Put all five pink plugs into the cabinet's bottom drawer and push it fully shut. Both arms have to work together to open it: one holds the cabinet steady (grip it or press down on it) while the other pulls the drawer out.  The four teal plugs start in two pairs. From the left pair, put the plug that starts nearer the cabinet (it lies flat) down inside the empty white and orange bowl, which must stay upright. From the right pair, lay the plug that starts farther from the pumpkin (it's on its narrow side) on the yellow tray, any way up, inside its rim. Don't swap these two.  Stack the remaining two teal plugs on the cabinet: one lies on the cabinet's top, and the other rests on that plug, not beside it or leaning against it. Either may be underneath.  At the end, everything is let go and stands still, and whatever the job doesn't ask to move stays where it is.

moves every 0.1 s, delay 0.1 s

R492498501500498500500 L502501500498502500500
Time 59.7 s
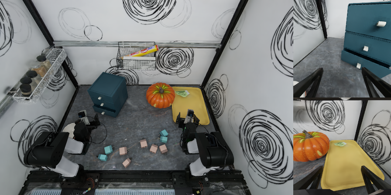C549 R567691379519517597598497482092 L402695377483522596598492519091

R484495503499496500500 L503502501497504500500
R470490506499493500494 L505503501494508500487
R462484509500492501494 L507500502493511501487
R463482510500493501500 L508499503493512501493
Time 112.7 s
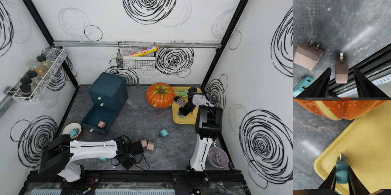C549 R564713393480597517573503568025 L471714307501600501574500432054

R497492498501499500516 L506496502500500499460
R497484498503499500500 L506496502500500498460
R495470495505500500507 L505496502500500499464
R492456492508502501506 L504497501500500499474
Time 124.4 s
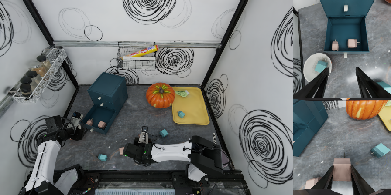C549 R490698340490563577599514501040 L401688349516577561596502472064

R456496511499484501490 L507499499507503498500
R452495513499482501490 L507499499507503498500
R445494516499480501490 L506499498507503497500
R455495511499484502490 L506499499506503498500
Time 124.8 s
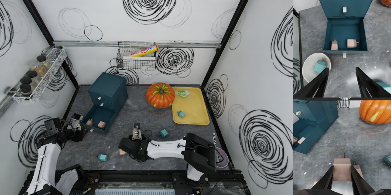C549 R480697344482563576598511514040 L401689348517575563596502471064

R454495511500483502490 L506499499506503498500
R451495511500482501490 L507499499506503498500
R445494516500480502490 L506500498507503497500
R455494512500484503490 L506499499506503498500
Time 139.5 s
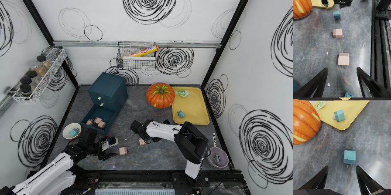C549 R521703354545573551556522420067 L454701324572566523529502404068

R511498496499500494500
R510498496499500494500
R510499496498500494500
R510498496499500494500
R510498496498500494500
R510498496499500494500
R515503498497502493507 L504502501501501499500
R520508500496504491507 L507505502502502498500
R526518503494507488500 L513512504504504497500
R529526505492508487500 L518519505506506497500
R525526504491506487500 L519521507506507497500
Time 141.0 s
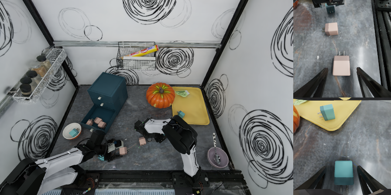C549 R530716356560571538549505413073 L460714324573567516522500402068

R504498500499500496500 L506502506500501500500
R505496499499500496460 L505497506
R505496499499500496460 L505496505
R505496499499500496460 L504495504502501498460
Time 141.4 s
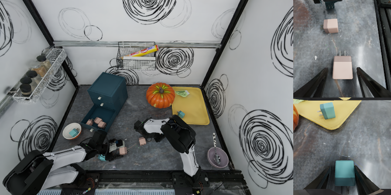C549 R529716357560571538549504413048 L461716325572568514521498402068

R505497498498500496460 L504496504502501499460
R505489498500500498461 L503496503502501499460
R505482498503500500461 L503497503501501499460
R502467499506498503490 L503491503503501498460
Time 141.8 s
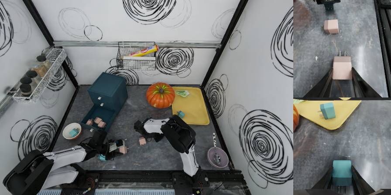C549 R529716357560571538549504413040 L461716325572568515521499402040

R499454500509496506490 L503485502505501497460
R499452500509496506490 L503482502506501496490
R489452503507489502490 L500468503510499494490
R477455506505482496490 L496459503512497492490
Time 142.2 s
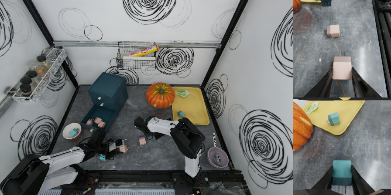C549 R527705359552573545549518415040 L462712326574565518521503402040

R467459510504477492490 L486459510510491493490
R464460513504476491490 L478467516506487495490
R473466512504480490490 L476481516500486498490
R473468513504480490490 L476485520497485498490
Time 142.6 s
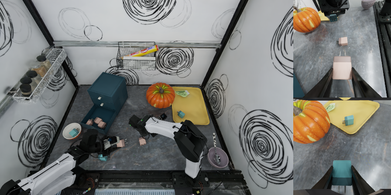C549 R517697361543571556565519427040 L458699330577555534531514406040

R470468514505478490490 L475485524497483498490
R472472513505480491490 L478486523498484497490
R469471514505480491490 L477484525499484497490
R466469515506479491490 L475483527499482497490
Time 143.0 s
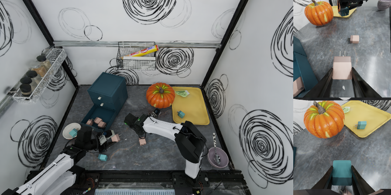C549 R508690364536567565579515441040 L450697337570555545548511413040

R470471514506482493490 L477483526500484497490
R468472514507481493490 L477482528500483497490
R466471515507480492490 L474482530500481497490
R469472514507482494490 L477482528501483498490
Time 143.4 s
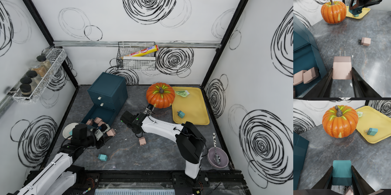C549 R500684368526564572589512457040 L442694344563554556563508422040

R464469515508481495490 L475479531502482498490
R462469515509479494490 L473478533503481497490
R466472513508482496490 L475478531504482497490
R462470514508480497490 L474476533505481497490
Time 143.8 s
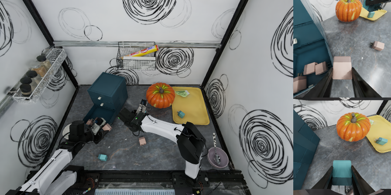C549 R491678372516560578596508474040 L435692352552556565576504435040

R458468514508479497490 L472475535505480497490
R461471512507481499490 L474476533505482498490
R458470513508480500490 L471477535505480498490
R455471513508478500490 L469479536506478498490
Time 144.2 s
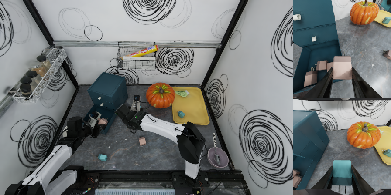C549 R483672376504555583600505492040 L428689360541555573586502450040

R459474511507480500490 L472481532505481498490
R457470513507479501490 L471482533506480498490
R455467514508478502490 L469483535507479498490
R460469512507480503490 L473484531507482499490
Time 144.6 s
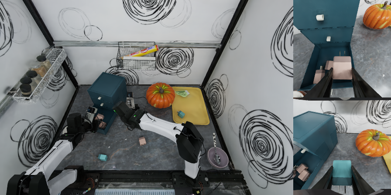C549 R473667379490553584599501511040 L421688368528555578594501466040

R459467513508479503490 L471485532507481499490
R458466514509478503490 L470484533508481499490
R461468513508481504490 L474483530508483499490
R459466512509479504490 L475487529507484500490
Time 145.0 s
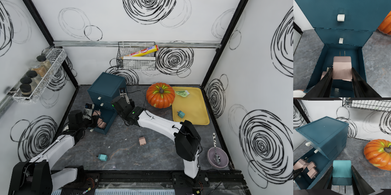C549 R463662383475550583596499529040 L414689375515555582598500482040

R458465512509478504490 L477489529507485500490
R461466511509480505490 L479490527506487500490
R464469513508483506490 L482491524505489500490
R468473512507486506490 L485489520505491500490
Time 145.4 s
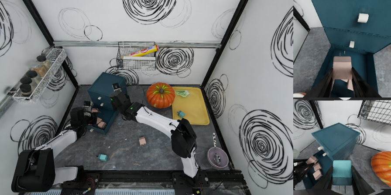C549 R453657387461546580589498545040 L409692381505556583600499494040

R471475512507489506490 L487489519505492500490
R475477511507491506490 L489490516505494501490
R479477509506492506490 L490490514505495501490
R483477507506493506490 L491489512505496501490
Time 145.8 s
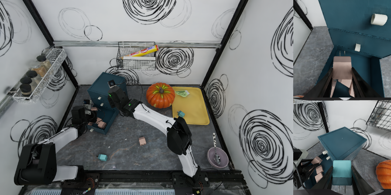C549 R447655390454544577585497553040 L407693384501556583600499500040

R486478507505495507490 L493490512504496501490
R487480507505497507490 L494491512504497501490
R486481508505497507490 L494492513503497501490
R486483509505498506490 L496494512503498501490
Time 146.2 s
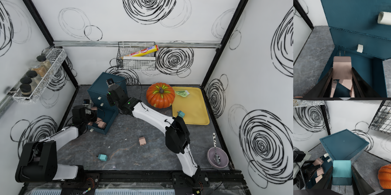C549 R445653392451543576584497555040 L407694385500557582600499501040

R487482509505498506490 L496493512503498501490
R490481507505498506490 L496492510503499501490
R493482504504498506490 L497490509504499501490
R494483503504498506490 L497488509504499501490
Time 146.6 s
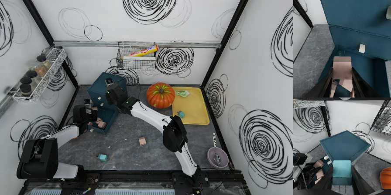C549 R443653394451542577584497555040 L406695386499558581600499502040

R494482502504498506490 L497489508504499501490
R493482502504498506490 L497489508504499501490
R493482501504498506490 L497490508504499501490
R493482502504498506490 L497489508504499501490
R493482502504498506490 L497489508504499501490
R493483501504498506490 L497490508504499501490
R493482501504498506490 L497490508504499501490
R493482501504498506490 L497490508504499501490
R493482502504498506490 L497489508504499501490
R493482502504498506490 L497489508504499501490
R493483502504498506490 L497490507504499501490
R493482501504498506490 L497492506503499501490
R493482501504498506490 L497493506503499501490
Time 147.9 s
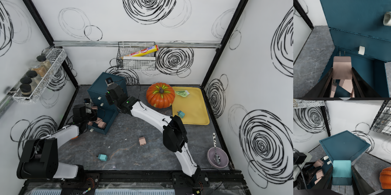C549 R443653394451542577584498555040 L406694387499557582600499502040

R493482501504498506490 L497493505503499501490
R493482502504498506490 L497493505503499501490
R493482502504498506490 L497493505503499501490
R494483501504498505490 L497493505503499501490
R494485502504498505490 L497493505
R495485501504498505490 L497494505
R495486502503498505490 L498495504
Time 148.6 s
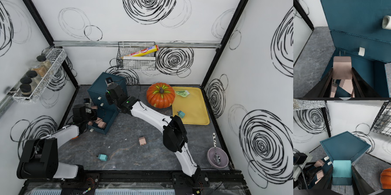C549 R443653394450541577583498555040 L406693387499556583600499502040

R495487501503499504490 L498497502
R496487501503499504490
R496487502503499504490
R496487501503499504490
R493487506504499504490
R491488511504500505490
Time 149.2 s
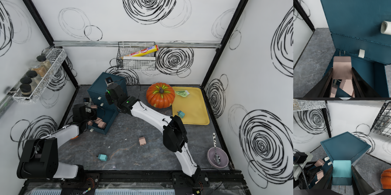C549 R442652394450540576583498556040 L406692388498555584600499502040

R485490521505501506490 L500506505498500500490
R482495528505501506490 L503512510496501500490
R483501528504501505490 L504526511492501500490
R487506524503501504490 L505537508489501499490
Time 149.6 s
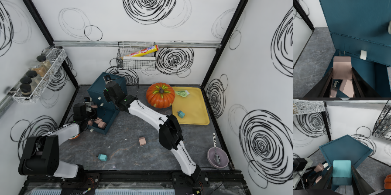C549 R438652400450537578584499554040 L406694390498557582600499503040

R491501514502500503490 L505530503491501499490
R493499506502499502490 L505527499492501500490
R495499502501499502490 L505524498493501500490
R496500501 L504522499494501500490
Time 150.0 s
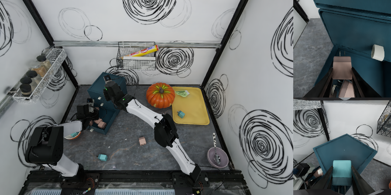C549 R437657405451537579585499553040 L406704391498564577600500503040

R496501501501499501490 L504520498494501499490
R496501501 L505511498496501499490
R496501501 L505505500
R496501501501499501515 L505503499499501499514
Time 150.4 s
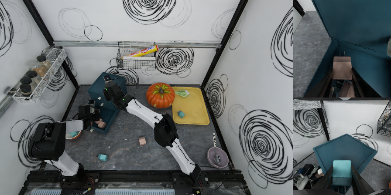C549 R436657405451537579585499553040 L406709391498568574600500503040

R496501501501499501515 L505505498498501499509
R496500500501499501514 L505498497500501500508
R497499500 L505490496502501500500
R500494496 L503475494506501500500
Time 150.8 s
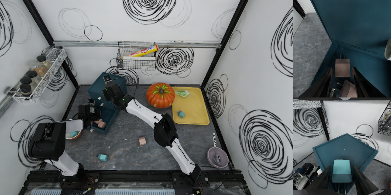C549 R436658405451537579585499553053 L405708392498567574600500503049

R503490491 L503461492511501500500
R505488489 L502459490511501500500
R514483480500498501507 L509465481509500499500
R523468471501498502507 L514473474507499499500
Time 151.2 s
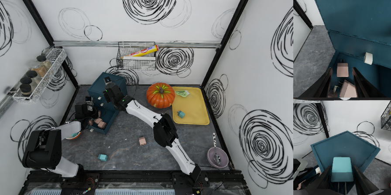C549 R437662405452539578585498553054 L405695392497557582600500503049

R526461466502498503500 L516479470505499499500
R527465466502499504500 L526490469502498498500
R527476466501499504500 L532503469497497497500
R529488465500500502500 L538515466493496497500
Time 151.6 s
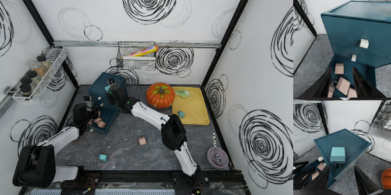C549 R445658397452541577584498554059 L411684387498547588600499504049

R520488475 L523518472492496498500
R521489477500501504500 L519518473492494498505
R526491477500501504500 L520518472493494498505
R534498472499502503500 L529518469492495498500
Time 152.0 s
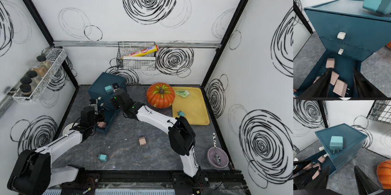C549 R452662390453545576584497554059 L422685381498549587600496505052

R527491478500502504500 L522517472493496499500
R527489482500502505500 L518517473493493499500
R531493485500502504500 L520516472493493499500
R539501483498502502500 L527515470493494499500
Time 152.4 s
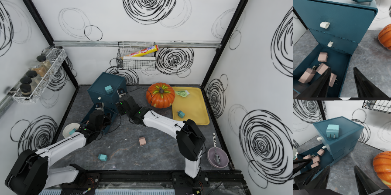C549 R461666383454548575584497554059 L433687375499552585600494506053

R531497487499502503500 L518512476494494499500
R532496491499502504500 L516510478495493500506
R534498492499502504500 L519512477495493500506
R541504490498502502500 L527514474494494500500
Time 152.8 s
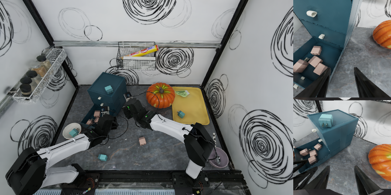C549 R471670379456551574585497552059 L443688368499554584599490507057

R532500492498501503500 L519513478494494501500
R530499492499500503500 L515511479495493501500
R532502491499500502500 L517511477495493502500
R539507490498500501500 L523512473495493502500
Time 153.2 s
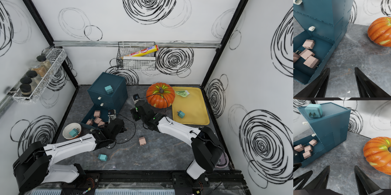C549 R482674378459554573587499550059 L453689363499557582599487509059

R531502492 L516512477495495502500
R529502492499499501500 L513512477495493503505
R530504491499499501500 L514512476495493503505
R536509490498499500500 L523512473495494503500
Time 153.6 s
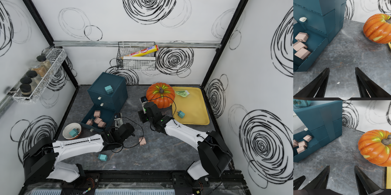C549 R494678376461557572588499548059 L464690357500559580598484512062

R527504491 L513511477496495504500
R524503491499499501500 L509511478496494504500
R525504490499498500500 L511511477497494505500
R531509489498499500500 L519510474497494505500
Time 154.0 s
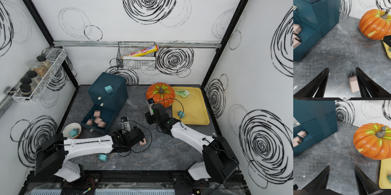C549 R503682375463560571588500547059 L474692352500562579597481515063

R525505492 L512510477497496506500
R520505491499498500500 L509510478497495506505
R518505490499497500500 L509510478497495506505
R522507490498498500500 L514510477498496506500
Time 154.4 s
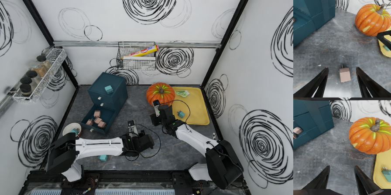C549 R512685374464562570589500545059 L485693346500564577596478518067

R518504491 L509510478498497507500
R514503491 L501513482498497509500
R511504490499497500500 L496514486498497510500
R512504491 L496515487499497511500
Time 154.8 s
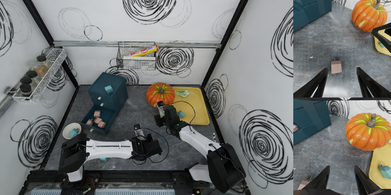C549 R518687374465563569589500545059 L494694341501566575595476520068

R510502492499498500500 L496514487499498511500
R508502491 L494512487499499511500
R505501491 L490509490500499511500
R506502491499499500500 L487510492500499512500
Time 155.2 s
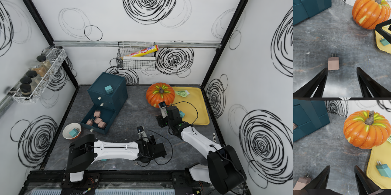C549 R521689373465564569589500545059 L497697339499567574595477522068

R506502491 L486512493500500512500
R508502491 L485514494500500513500
R508503491498499500500 L485515494500500513500
R506502492 L485512494500500513500
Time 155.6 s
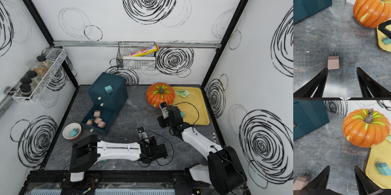C549 R523689373465564569589500545059 L498699338497568574595479523068

R503501492 L486509494500501512500
R502501491 L486505494500501511500
R502501491 L486504494501501510500
R502501492 L486504494501501510500
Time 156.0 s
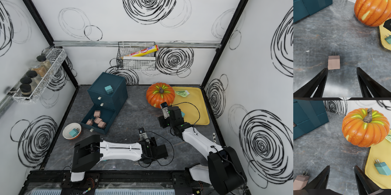C549 R524690373465564568589500545059 L498701338496568573595480524068

R502501492 L485504494501501510500
R502500492 L485504494501501510500
R502500492 L485504495501501510500
R502500492 L485504495501501510500
R502500492 L485504494501501510500
R501500492 L485504494501501510500
R501501493 L485504495501501510500
R501502495 L485504495501501510500
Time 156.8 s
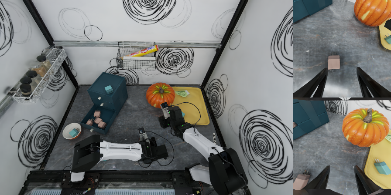C549 R524689372465564568589501545059 L498701338496568573595480523068

R501504496 L485504495501501510500
R501503496 L485504495501501510500
R501503496 L485504495501501510500
R501503496 L486504495500501510500
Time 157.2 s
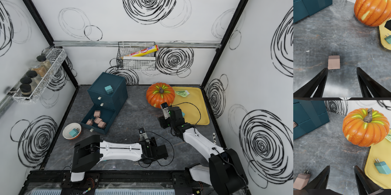C549 R524689372465564568589501546059 L498701338496568574595481523068

R501503497 L486505496500500509500
R501502497 L486505496500500509500
R501502497 L487504496500500509500
R500502497 L487504496500500509500
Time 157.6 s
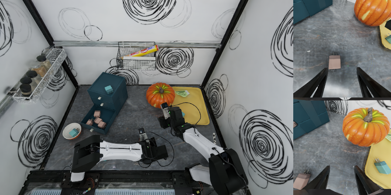C549 R524689372465564568589501546059 L497701338495568574596482523068

R501502497 L488504496500501508500
R501502497 L488504496500501508500
R501502497 L489504496501501508500
R500502497 L489504496501500508500
R500502497 L489504496501500508500
R500502497 L489504496500500508500
R500501497 L489504497500501508500
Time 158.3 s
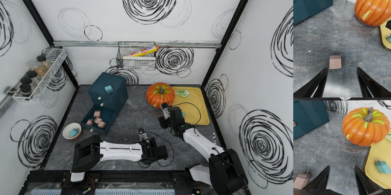C549 R524689372465565568589501546059 L497701338494567574596483523068

R500501497 L489503497500501507500
R500501498 L489503497500501507500
R500501498 L489503497500500507500
R500501498 L486510501500499509500
R500501498 L483516506500497510500
R500501498 L479527512499495513500
R500501498 L476535518498494515500
R500501498 L477535517498494515500
